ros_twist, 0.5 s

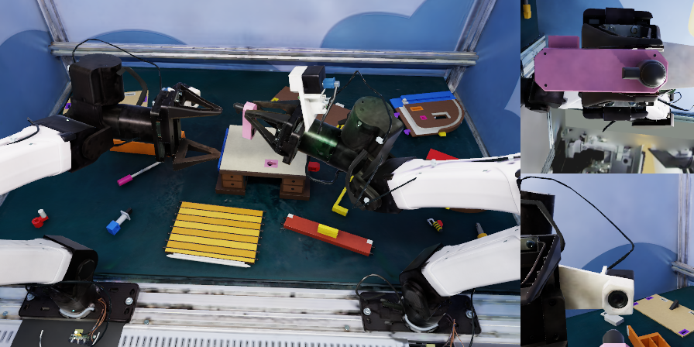R 212 -8 281, 37 91 17, 93 -36 -7, 21. L 175 62 265, -4 -99 -9, 6 -9 99, 87. Camera -296 -34 686, 67 3 -74, 4 -100 0

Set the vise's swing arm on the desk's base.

right_twist: {linear: {x: 0.080, y: 0.026, z: -0.057}, angular: {x: -0.57, y: 0.07, z: -0.14}}
right_gripper: {position: 0.000}
left_twist: {linear: {x: -0.009, y: 0.115, z: 0.007}, angular: {x: 0.02, y: -0.01, z: 0.01}}
left_gripper: {position: 0.087}
